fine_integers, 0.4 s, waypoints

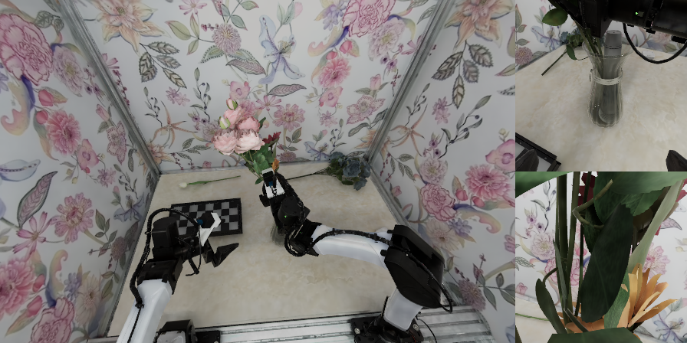R 401 11 307, 98 14 13, 10 -96 27, 28. L 250 161 221, 44 -86 -27, -89 -46 1, 95. Camera -78 71 832, 69 -2 -72, -7 -100 -3
40109,1073,30724,19697,4121,22801,2782,24979,16138,22128,17993,-10799,13498,9460

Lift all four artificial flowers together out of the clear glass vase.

40361,-379,28204,18551,1433,19449,2058,24979,16138,22128,17989,-10802,13505,9460
